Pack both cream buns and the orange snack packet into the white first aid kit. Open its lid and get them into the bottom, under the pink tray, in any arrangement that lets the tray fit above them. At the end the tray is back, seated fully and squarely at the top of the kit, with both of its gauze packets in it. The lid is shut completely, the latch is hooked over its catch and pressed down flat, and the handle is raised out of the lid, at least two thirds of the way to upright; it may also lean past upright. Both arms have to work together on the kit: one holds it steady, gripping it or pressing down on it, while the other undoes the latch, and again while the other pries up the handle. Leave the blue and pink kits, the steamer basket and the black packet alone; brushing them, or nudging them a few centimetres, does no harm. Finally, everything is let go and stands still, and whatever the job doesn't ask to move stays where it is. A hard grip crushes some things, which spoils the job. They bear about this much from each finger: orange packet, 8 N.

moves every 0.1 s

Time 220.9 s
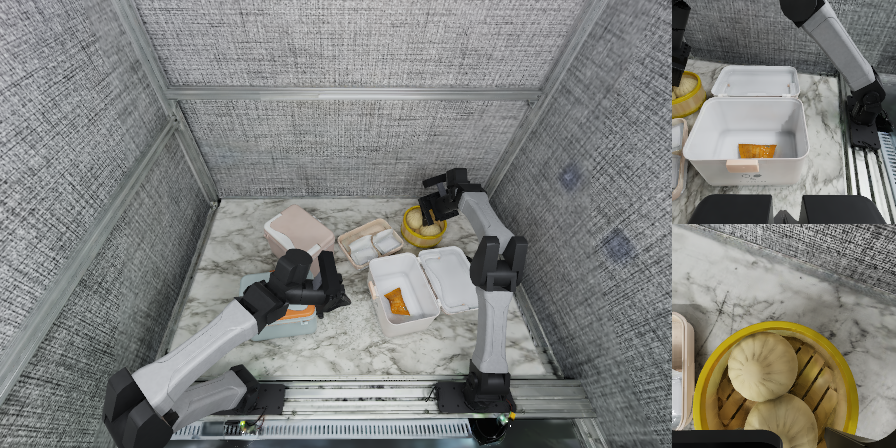C550 R590702422479584549592500540071 L511669328589543516518499402000

R500522494496499500500
R501524492495499500500
R501523492495500500500
R501523492496500500500
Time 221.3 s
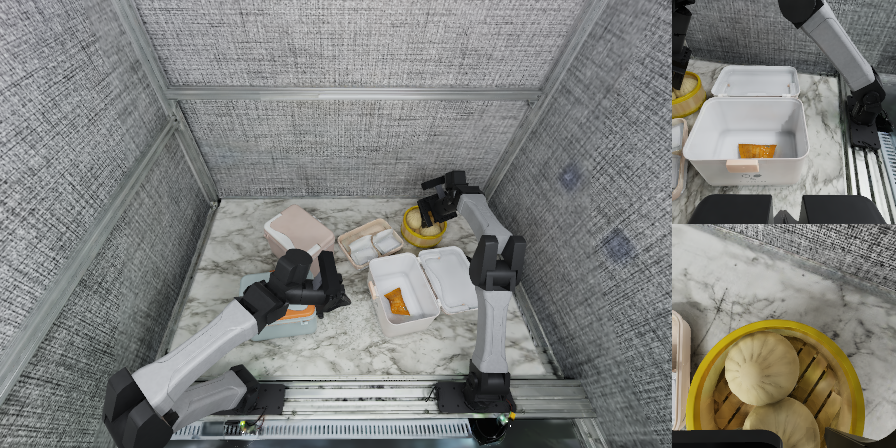C550 R590705422478584549591500540071 L511669328589543516518499402000

R501522492496500500500
R501519490495500500500
R501515491496500500500
R501513492496500500500
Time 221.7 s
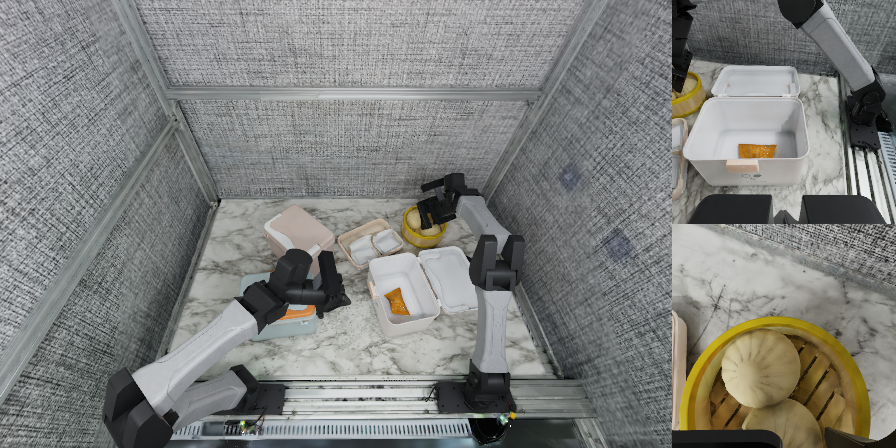C550 R590708422478584549591500541071 L511669328589543516518499402000

R501513491496500500495
R501512492496500500495
R501512491496500500500
R502511492496500499500
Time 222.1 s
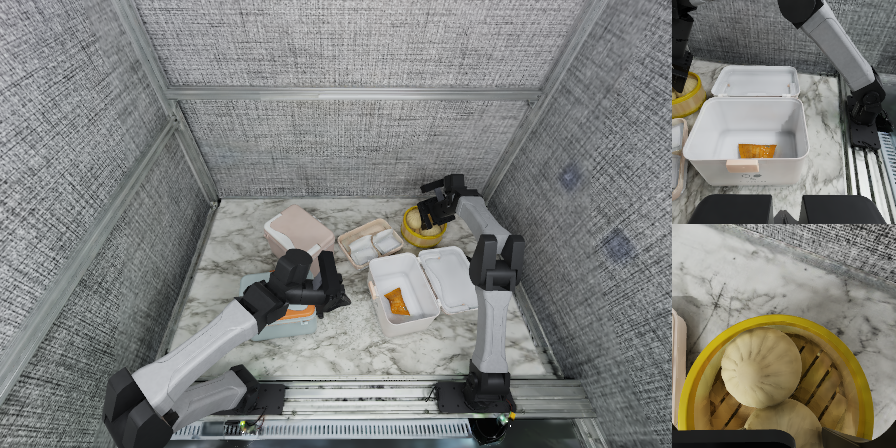C550 R589709422478585548591501541065 L511669328589543516518499402000

R502509493497500499500
R502507493497500499500
R502506494497501499495
R502505494498501499495
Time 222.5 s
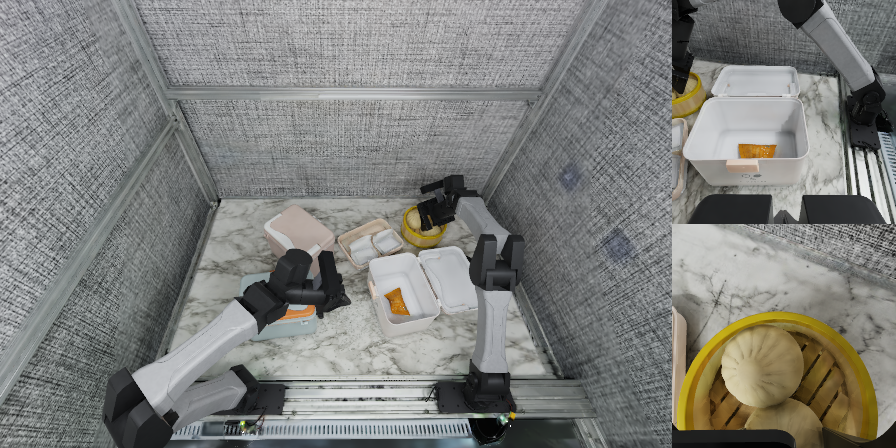C550 R589709422477585548591501541064 L511669328589543516518499402000

R502504495498501499492
R502504495498501499492
R502504495497501499495
R503504495497501499495
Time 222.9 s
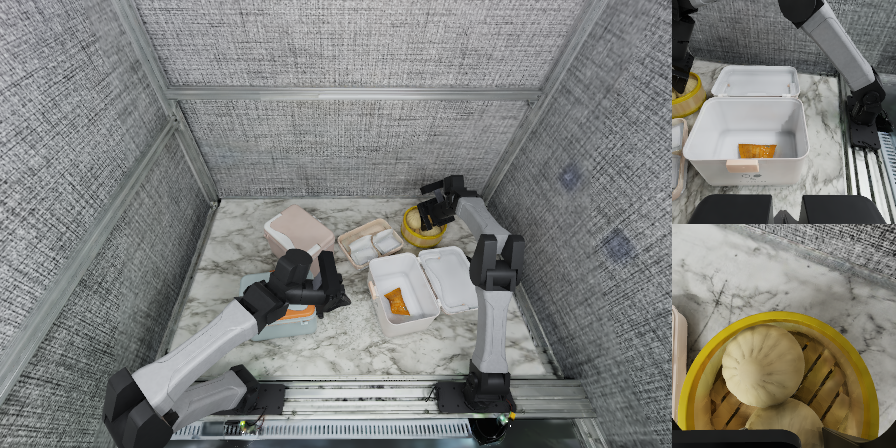C550 R589709422477585548591501541062 L511669328589543516518499402000

R503503496498501499506
R503503497
R503503496
R503504495
R503504495497501499500
R502504495497501499500
R502503496
R503503497498501499514
R503503497498501499513
R502503497498501499508
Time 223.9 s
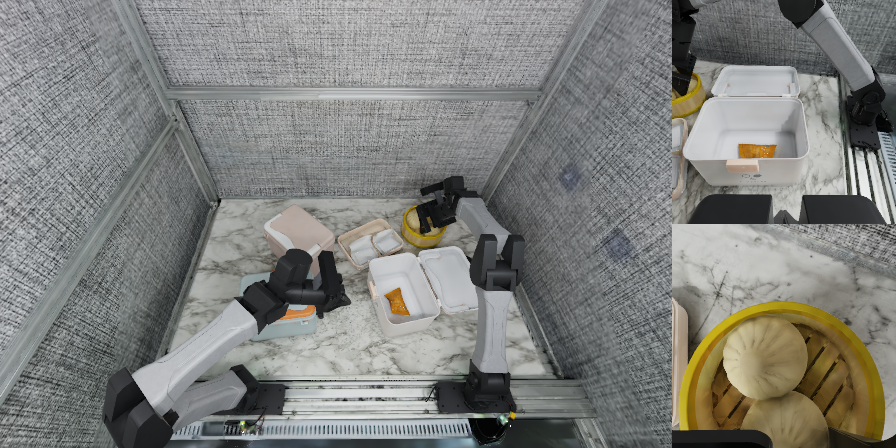C550 R589711420477586545591503541075 L511669328589543516518499402000

R502500502
R501497503
R501497503
R501497503
R500497503
R498490507
R495484511
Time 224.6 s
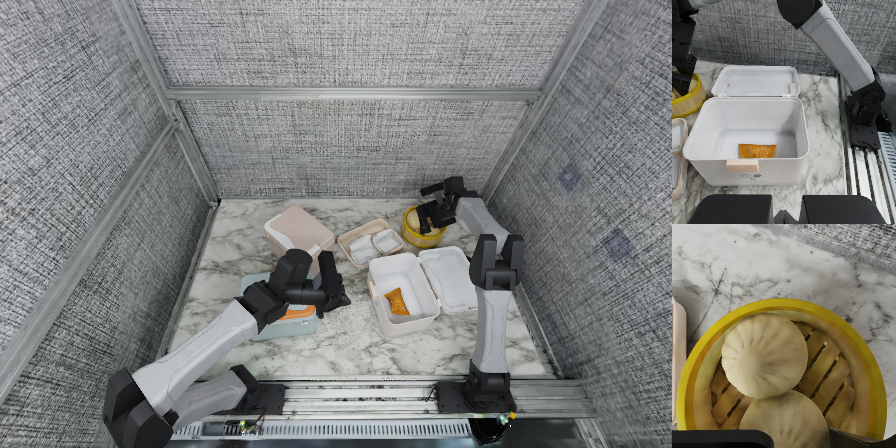C550 R590711419477587544591503541075 L511669328589543516518499402000

R495467511
R495452511504500500500
R499454504505500500500
R501465500506500500500
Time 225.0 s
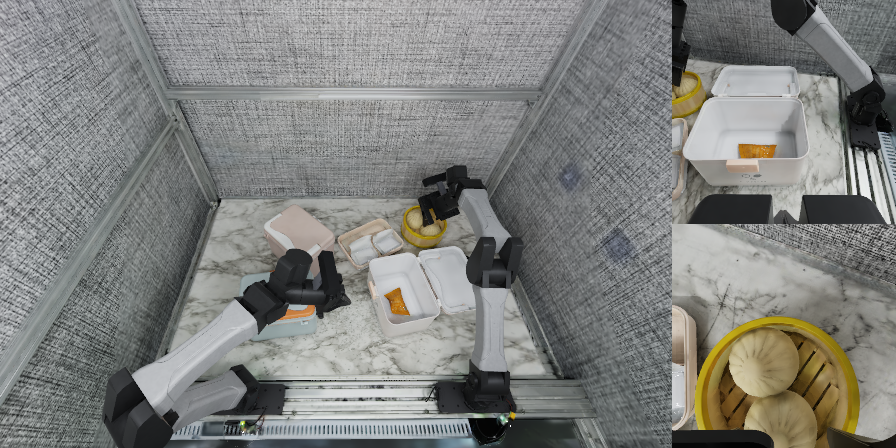C550 R590702421478587544591503540075 L511669328589543516518499402000

R502478491503500500500
R501477488503500500500
R502470491505500500500
R504466494507500500500
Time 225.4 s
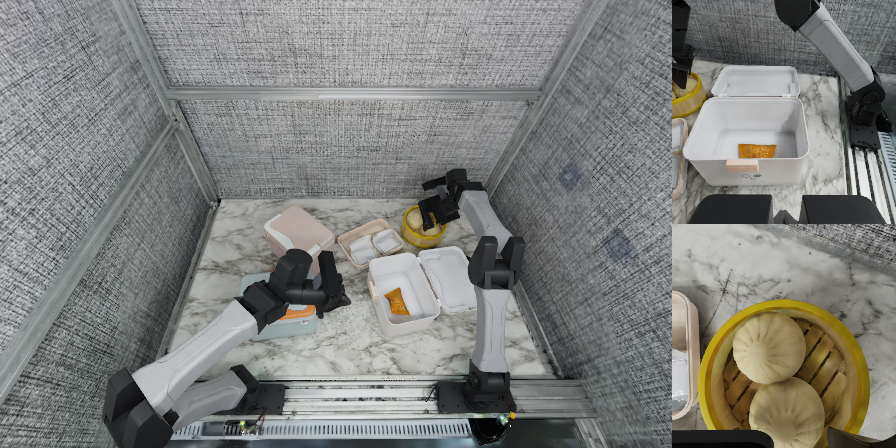C550 R590703417478589541591504540075 L511669328589543516518499402000

R505465495507500500500
R505468494507499500500
R504471493506499500500
R503473495506499500500
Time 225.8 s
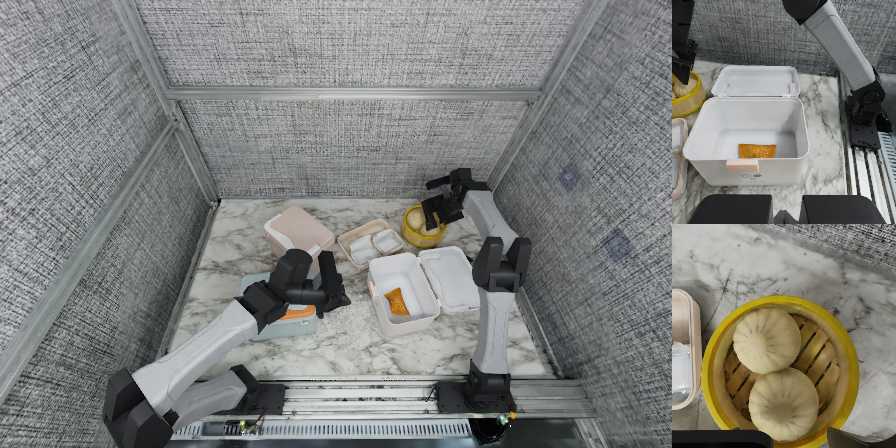C550 R592701415479588542592503540075 L511669328589543516518499402000

R501474498506499500500
R500474500506499500500
R500475500506499500500
R500475500506499500500
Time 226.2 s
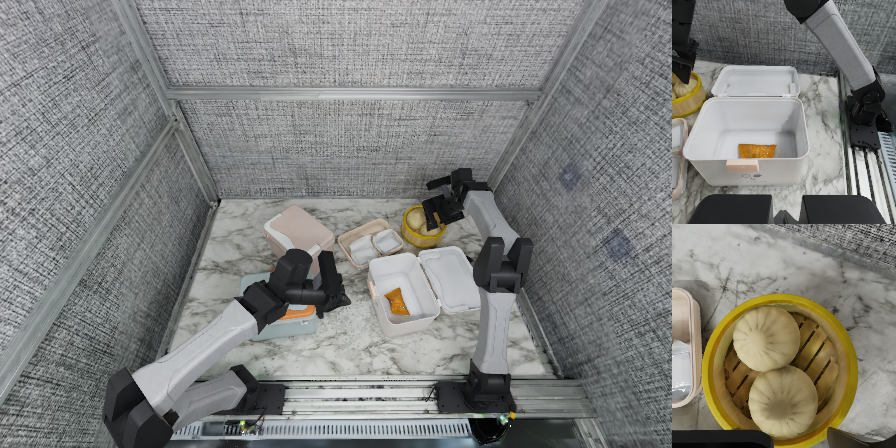C550 R592700415479588542592503540075 L511669328589543516518499402000

R500475500506499500500
R500477501505499500500
R500484501504499500500
R500495501
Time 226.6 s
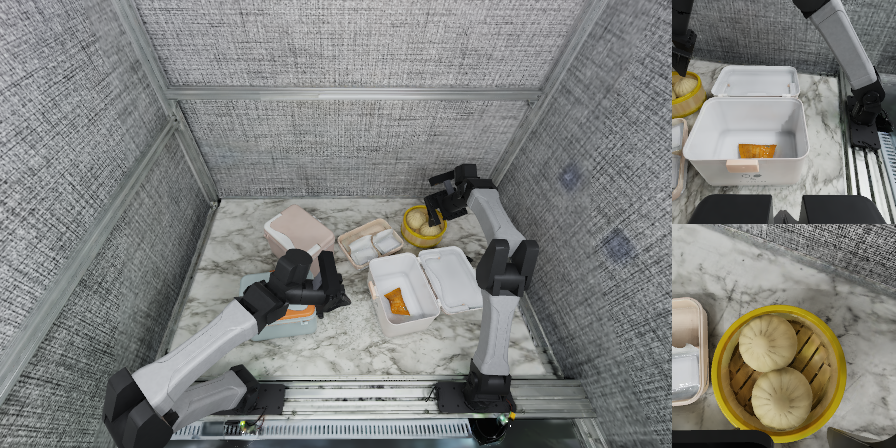C550 R592694415479586546592500540075 L511669328589543516518499402000

hold
R499503500
R499503500
R499502500
R499502500
R499502500
R499502500
R499502500
R499502500
R499502500
R500502500
R500502500
R500502500
R500502500
R500502500
R500502500
R500502500
R497513506
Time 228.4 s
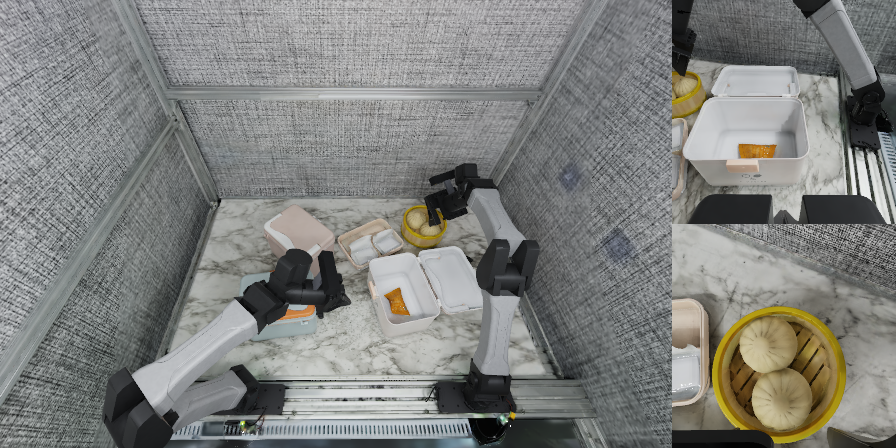C550 R592693415479586547591500541075 L511669328589543516518499402000

R494523511
R493525509
R492533505495500501500
R493533504495501501500
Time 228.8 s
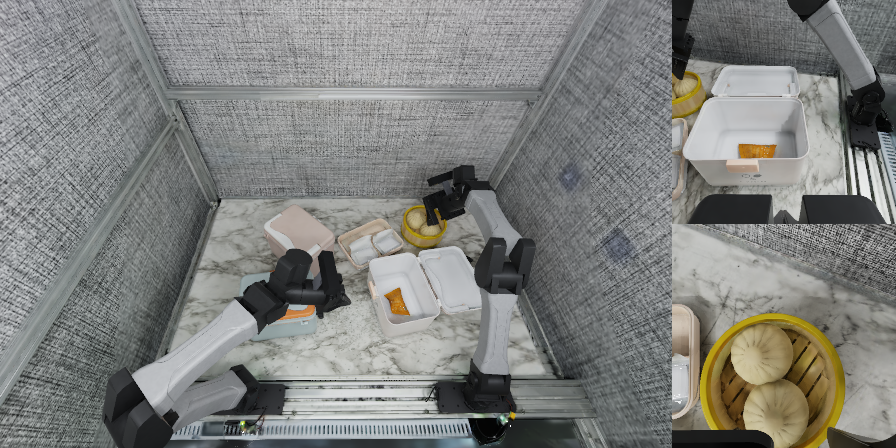C550 R593698419479585549591500541075 L511669328589543516518499402000

R492530504497501501500
R492527501497501500500
R492525498496501500500
R492524497496500500500
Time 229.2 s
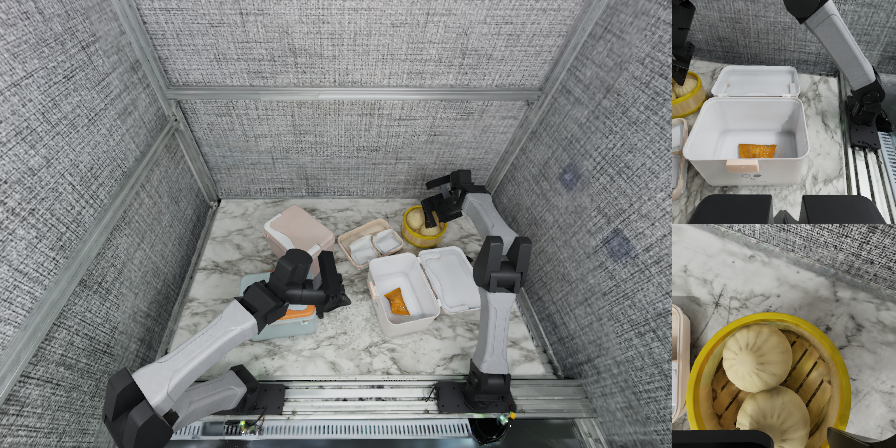C550 R592703420479584549591500541075 L511669328589543516518499402000

R492523498496501500500
R493523497496501500500
R493523497496501500500
R493523496496501500500
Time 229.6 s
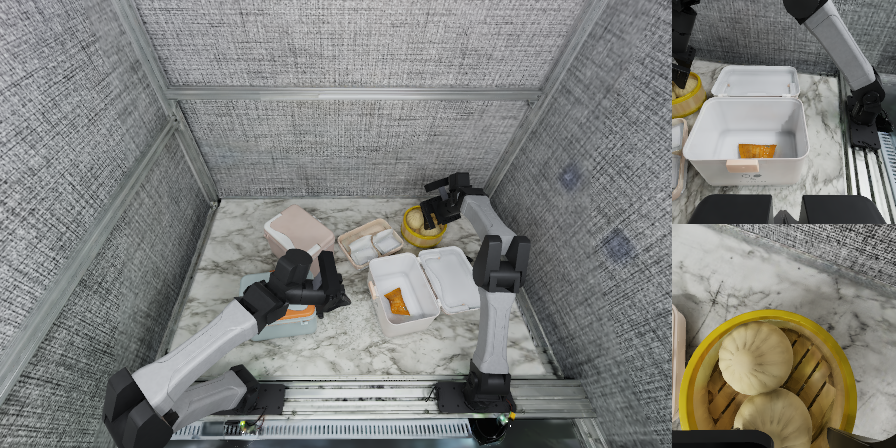C550 R592706421479584549591500541075 L511669328589543516518499402000

R493521496496501500500
R493518496496501500500
R493516496496500500500
R494515496496501500495
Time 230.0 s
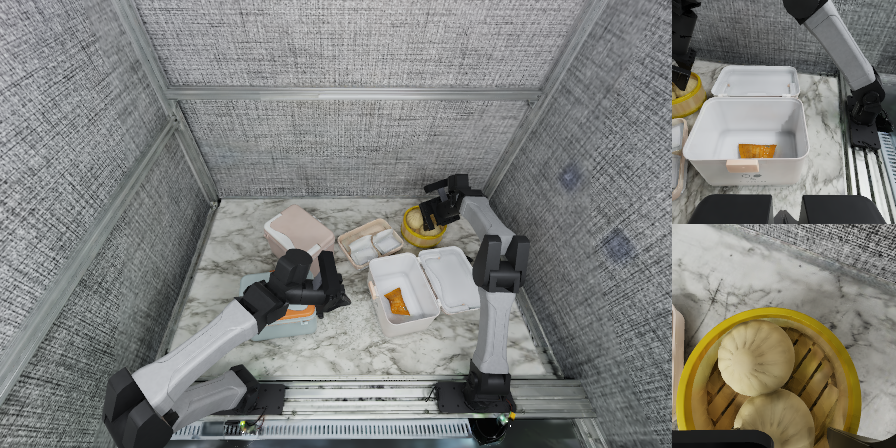C550 R592707420478585549591500541073 L511669328589543516518499402000

R494515497496501500495
R495514497497501500494
R498511497
R501506497
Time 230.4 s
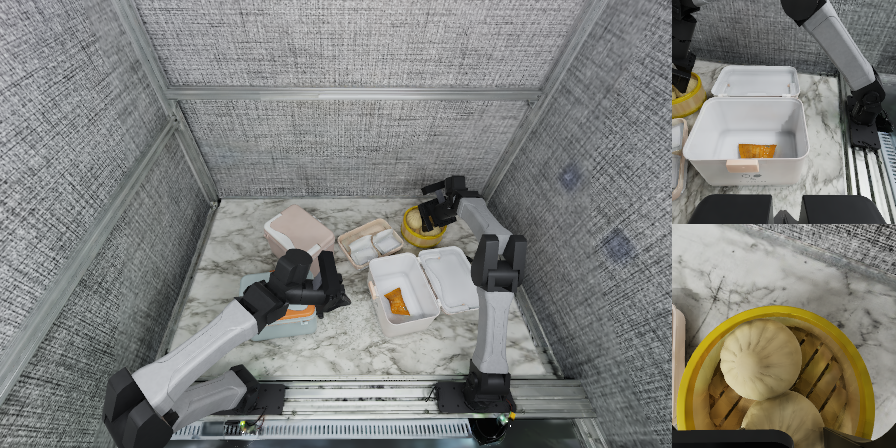C550 R590709420478585548591501540065 L511669328589543516518499402000

R500505497
R500505497
R500505497
R499504497498500500495
R500504497498500500495
R500504497498499500492
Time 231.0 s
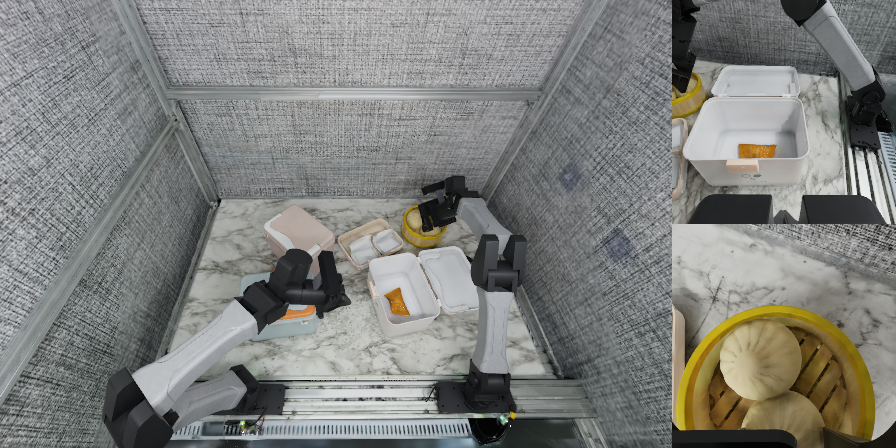C550 R590709420478585548592501540064 L511669328589543516518499402000

R500503498498499500495
R500503498498499500495
R500503499499500500506
R500502500
R500503499
R500503498
R500503498
R500503498
R500503498
R498498506
R495492514
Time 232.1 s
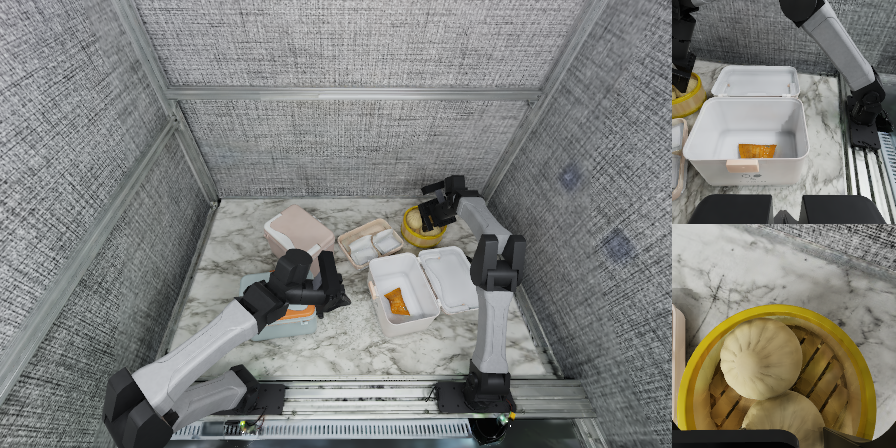C550 R590709420478586546592502540063 L511669328589543516518499402000

R495479518502499500500
R495467518506499500500
R496451517512499500500
R497436517517500500500
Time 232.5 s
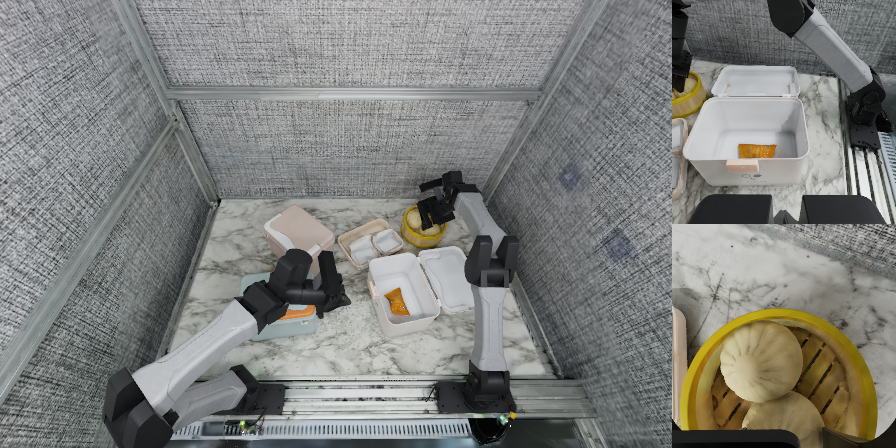C550 R589709421479588542592503540062 L511669328589543516518499402000

R493421508519501500500
R493422507518501500500
R494427507517501501500
R492422501517501501496
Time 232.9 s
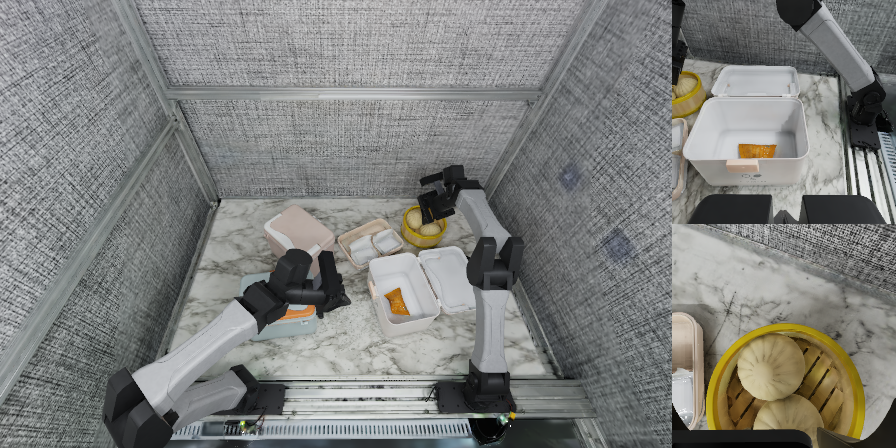C550 R587699421479586547592500540057 L511669328589543516518499402000

R489430489512503500495
R483431479510504500500
R500500500500500500500
R500500500
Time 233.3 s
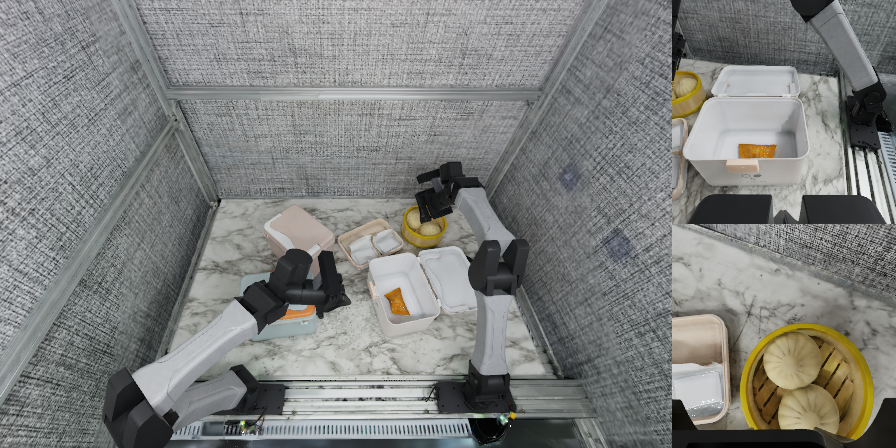C550 R582695417480586547592501539051 L511669328589543516518499402000

R505503503
R505487503503501500500
R505475507507501500500
R505474508508500500500
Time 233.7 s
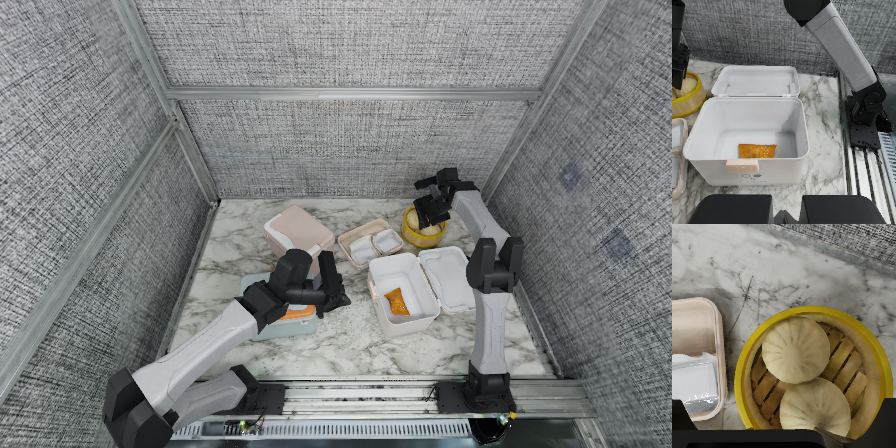C550 R583700415480589542592503539051 L511669328589543516518499402000

R505474510508500500500
R504474510508500500500
R504470518513498502512
R504468524517497504512
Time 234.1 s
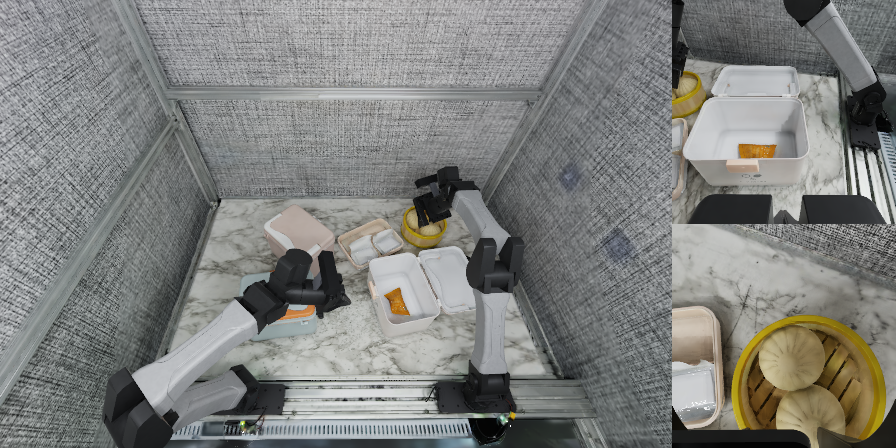C550 R583698418480586547592501539061 L511669328589543516518499402000

R503469523517495505505
R500474510511495504500
R497479505508495504511
R495483505508494504512
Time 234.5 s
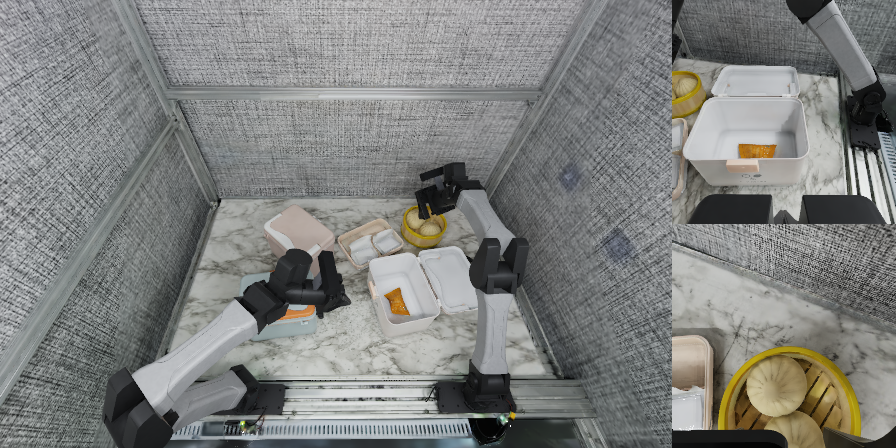C550 R584694425476579557591498541072 L511669328589543516518499402000

R496484505508494504506
R497484503507495504500
R498482503507495504500
R497480504507495504500
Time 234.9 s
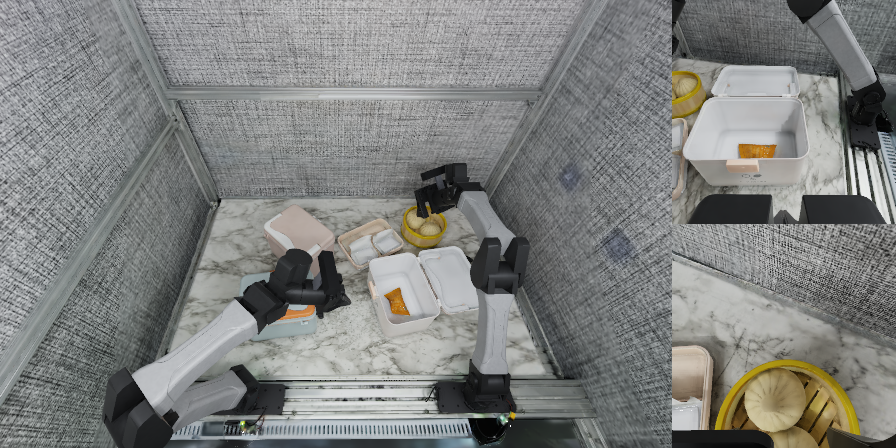C550 R584694428472575560590499543075 L511669328589543516518499402000

R497480504508495504500
R497481502506496503500
R498484497504497502500
R498485496503497501500
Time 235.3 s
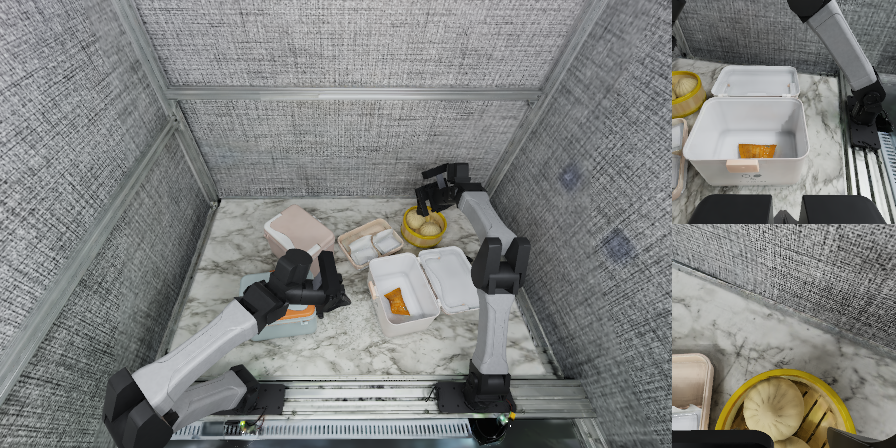C550 R584693429470572562590499544075 L511669328589543516518499402000

R499485496503497501500
R499484497503497501500
R499484497503498501500
R499486497503498501500
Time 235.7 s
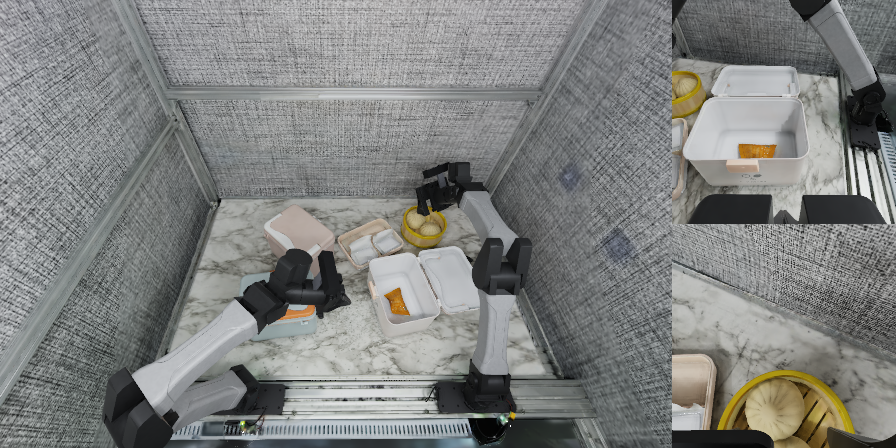C550 R583690429469571563589499546075 L511669328589543516518499402000

R499491497
R499498499
R500503500
R500505500
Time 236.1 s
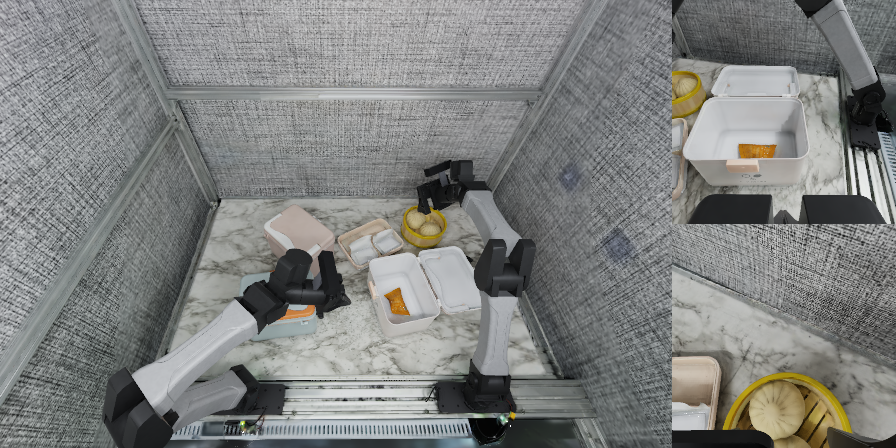C550 R583688428467569564588498547075 L511669328589543516518499402000

R501504500
R501504500
R500503501
R500503501
R500503501
R500503501
R500503501
R500503501
R500503500
R500503501
R500503500
R500503500
R500503500
R500503500
R500503500
R497512503498500500500
R493522507496500500500
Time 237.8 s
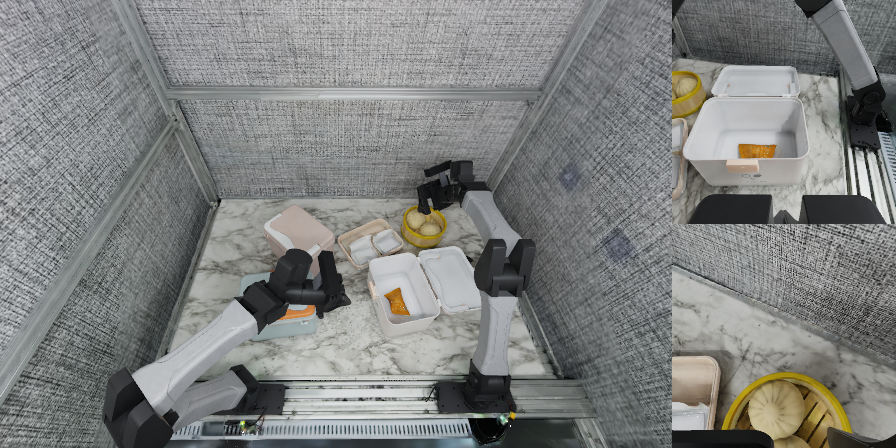C550 R583689429467570564588499547075 L511669328589543516518499402000

R490531510495500500500
R489533512495501500500
R487526511496501500500
R486519512
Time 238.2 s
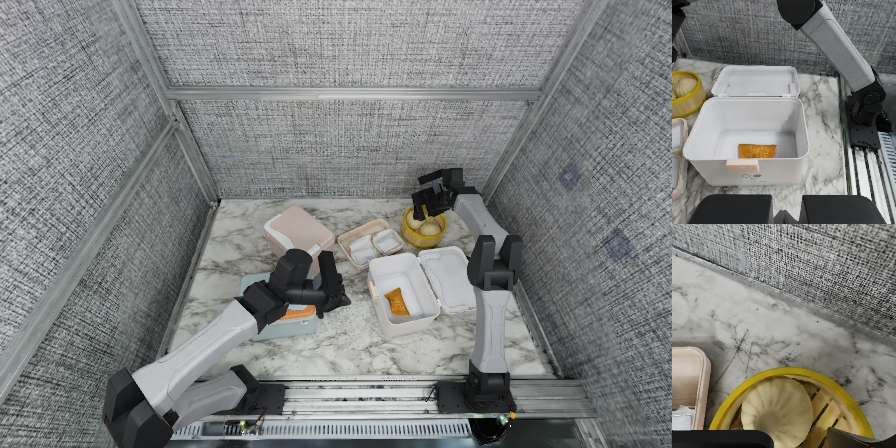C550 R582702431467574558588502547075 L511669328589543516518499402000

R489507510
R493507509
R495508508
R495509506
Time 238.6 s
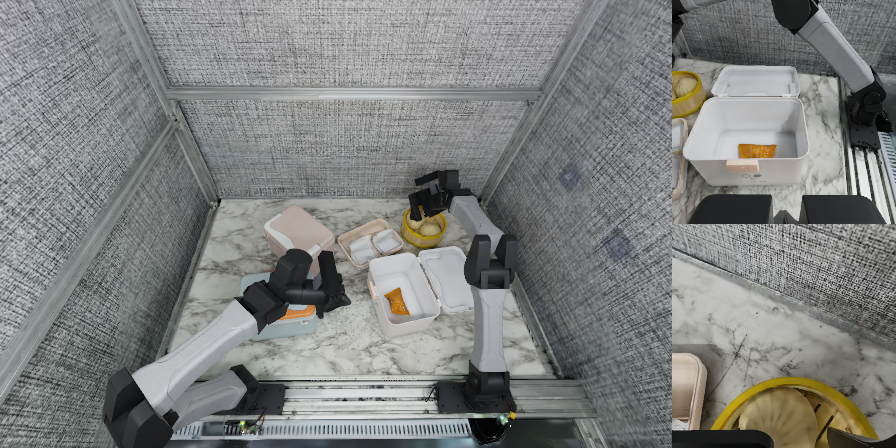C550 R580704434467573560588501547075 L511669328589543516518499402000

R495514502
R495520499497501500500
R495522497496501500500
R495521496496501500500
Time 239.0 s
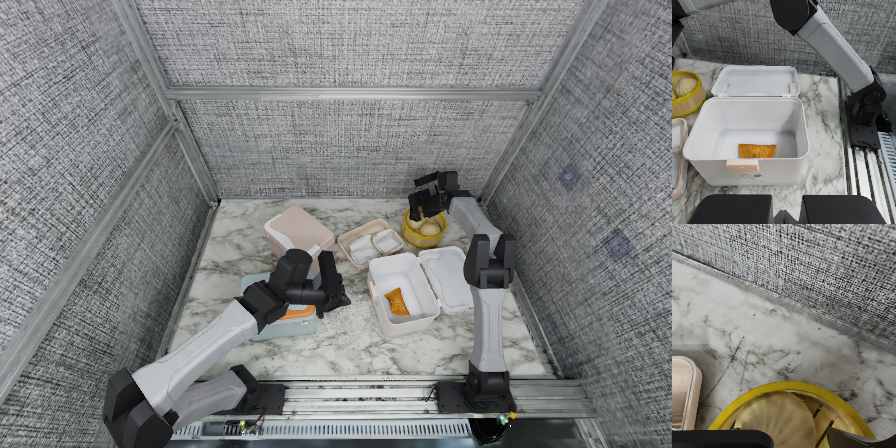C550 R580706434467572561588501547075 L511669328589543516518499402000

R495519497496501500500
R495520497496501500500
R496522497496501500500
R496521496497501499500
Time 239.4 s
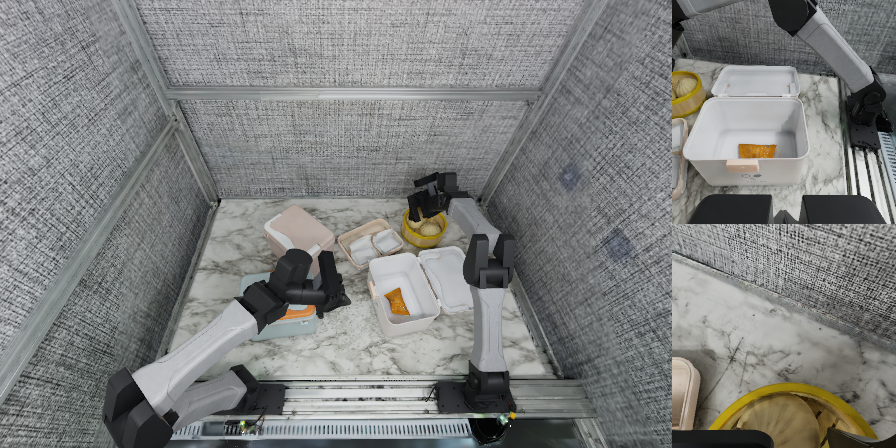C550 R580707435467572561588501547075 L511669328589543516518499402000

R496519495496501499500
R496517494495501499500
R496512496497501499495
R496510496497501499495
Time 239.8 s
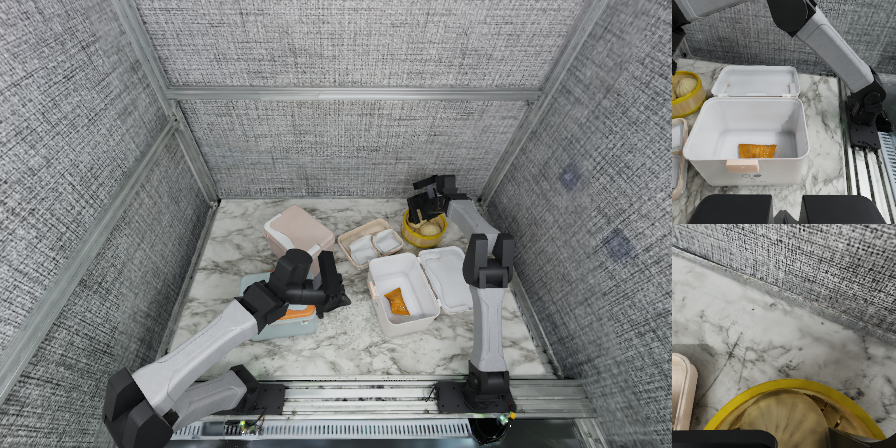C550 R580710434467573560588501547072 L511669328589543516518499402000

R496509497497501499492
R496508497498500500493
R497508497498500500494
R497508497498500501495
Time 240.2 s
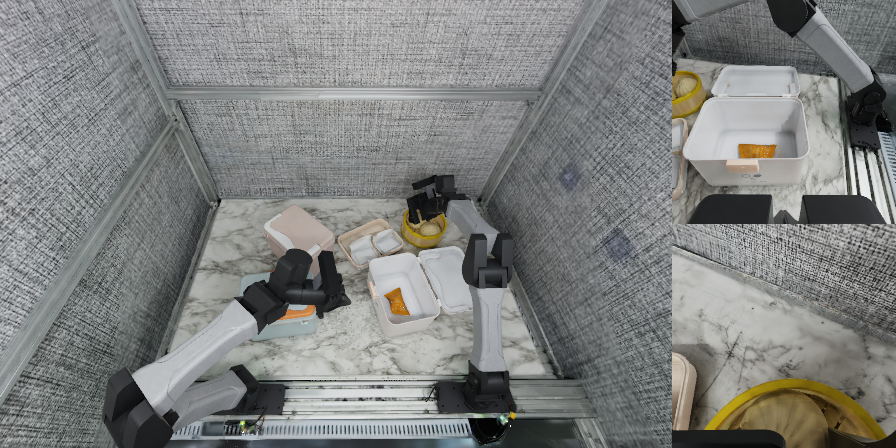C550 R580710434468573560589501546069 L511669328589543516518499402000

R497507497
R498506497
R498506497498500500506
R498505497
R498505498
R498504498
R498504498
R498504498
R498504498
R498504498
R498504498
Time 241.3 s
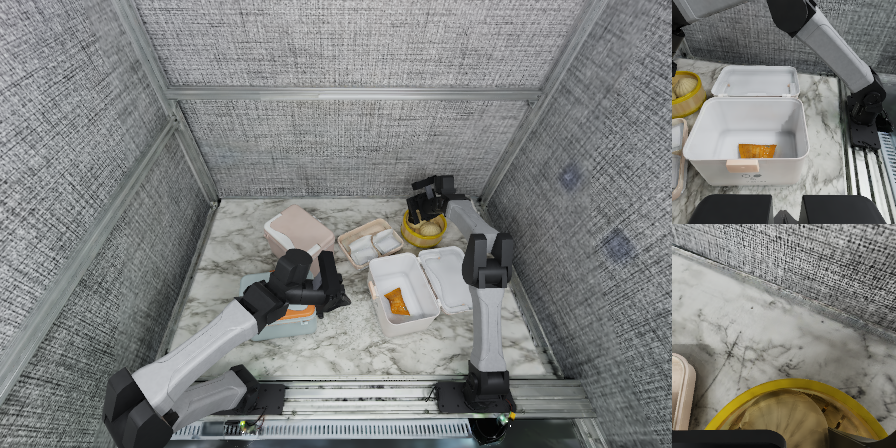C550 R580711434468573560589501546069 L511669328589543516518499402000

R498504498
R498504498
R499504498
R503494499
R507484500
R506469503
R506455507504499501500
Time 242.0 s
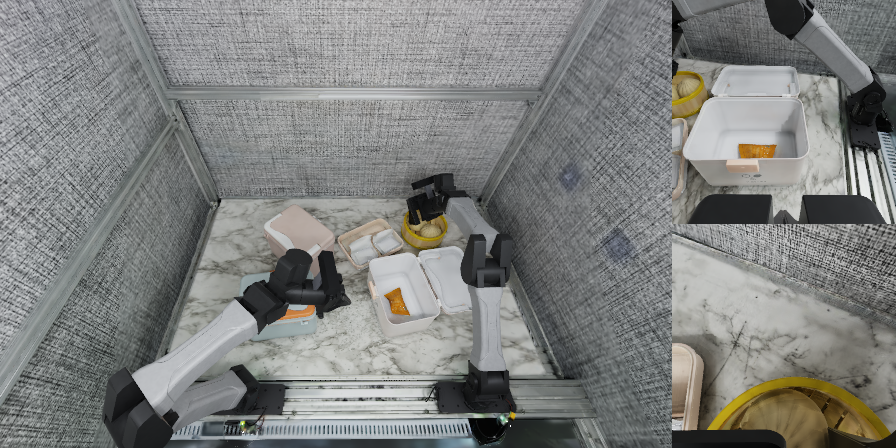C550 R579710431468578554589504546069 L511669328589543516518499402000

R506438511511499501500
R506423515517500501500
R506428515517500501500
R506430515517500501500
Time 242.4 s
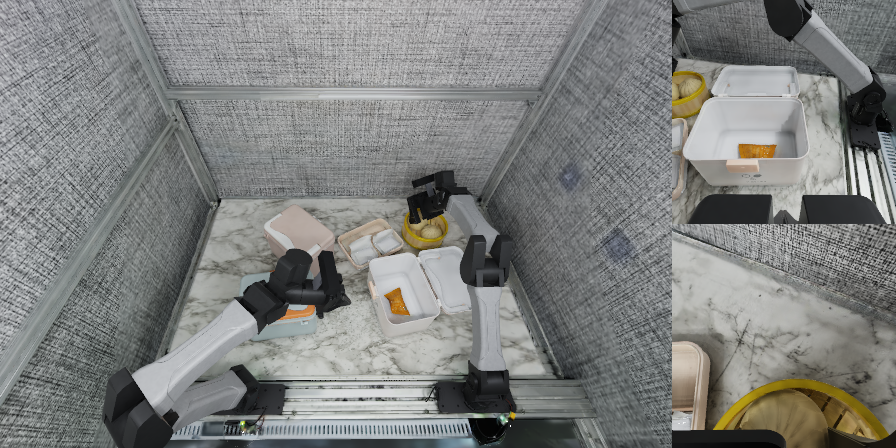C550 R579708430468579552589505546069 L511669328589543516518499402000

R499416499515502500500
R499416499515502500500
R501419502516502500500
R497415493513504499500
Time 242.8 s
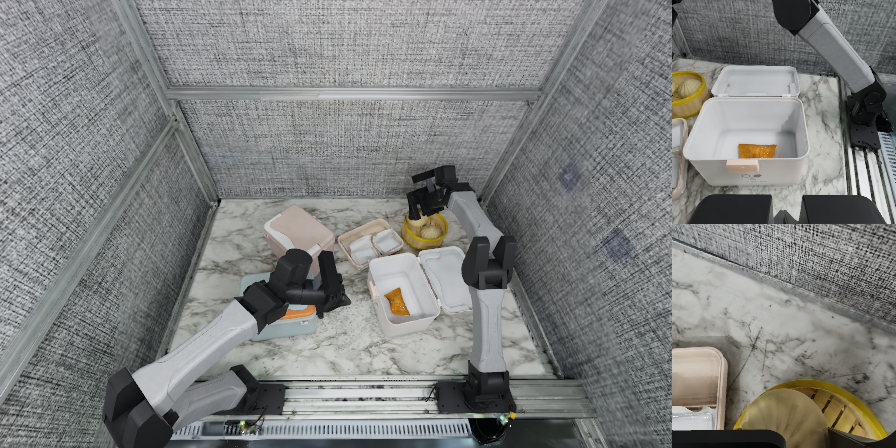C550 R577699428468578554589505545069 L511669328589543516518499402000

R495425480508506498500
R491427473507506497500
R489427473509506497500
R496434482510506498500
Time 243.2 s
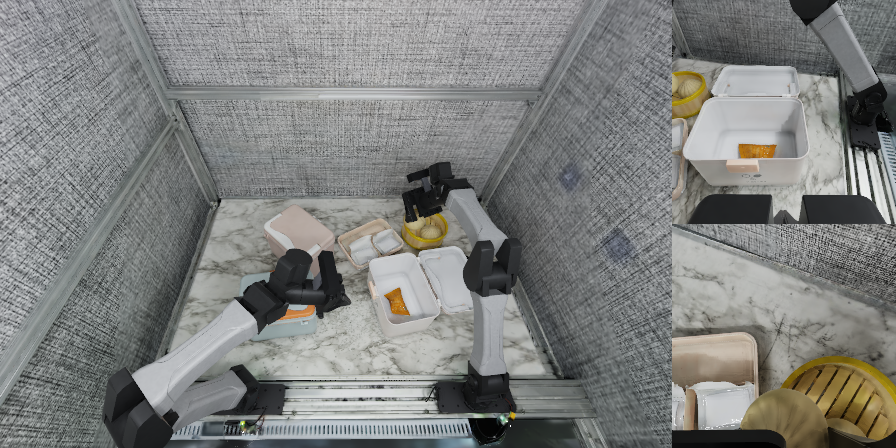C550 R570691417471582549590506543069 L511669328589543516518499402000

R498441481509507498500
R498447475507507497500
R495448468506507497500
R496447479509505498500
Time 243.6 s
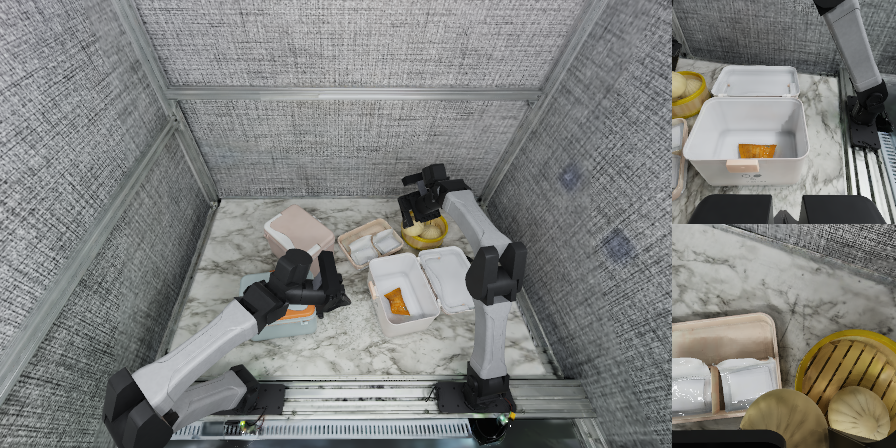C550 R566688407476586545592505540069 L511669328589543516518499402000

R495445479510505499500
R496447475509506499500
R494450468506507499500
R495451479508506500500
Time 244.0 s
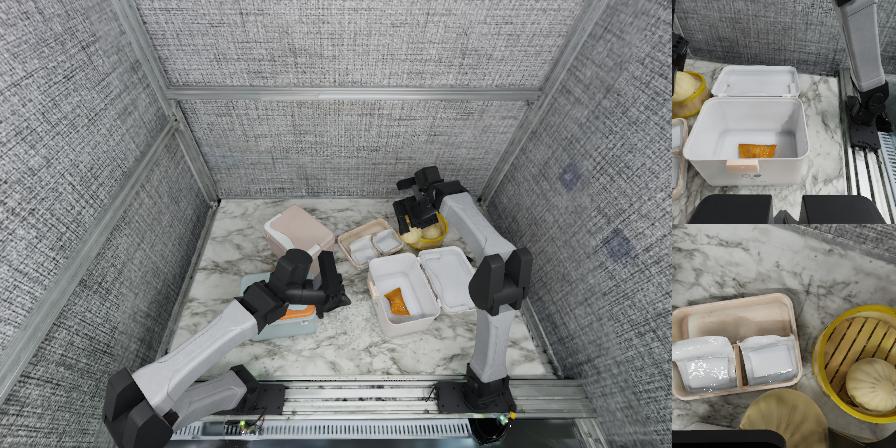C550 R561684396479589541593504537069 L511669328589543516518499402000

R495451479509506500500
R495453475509506500500
R492453468508506500500
R494454478510505501500
